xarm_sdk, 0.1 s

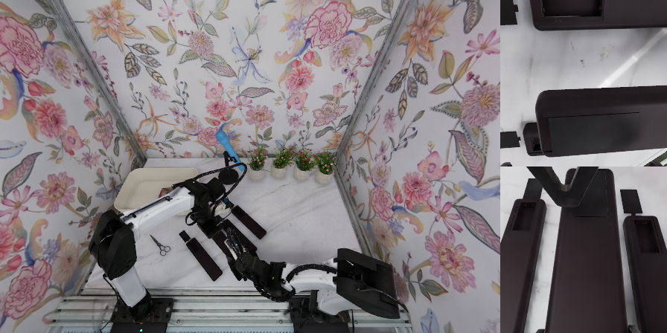R 168 -3 83, 60 58 -54, 70 -72 0, 47. L 250 96 120, -5 -4 -100, -71 -70 7, 82. Camera -112 -68 870, 68 0 -73, 0 -100 0
right.set_servo_cartesian([168.1, -2.9, 83.1, 179.5, -57.1, 44.6])
right.set_gripper_position(423)
left.set_servo_cartesian([249.5, 95.8, 119.5, 176.2, 0.6, -45.6])
left.set_gripper_position(741)

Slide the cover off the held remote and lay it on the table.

right.set_servo_cartesian([168.2, -2.8, 83.3, 179.6, -57.2, 44.6])
right.set_gripper_position(13)
left.set_servo_cartesian([248.8, 94.7, 117.6, 176.1, 1.0, -45.8])
left.set_gripper_position(743)
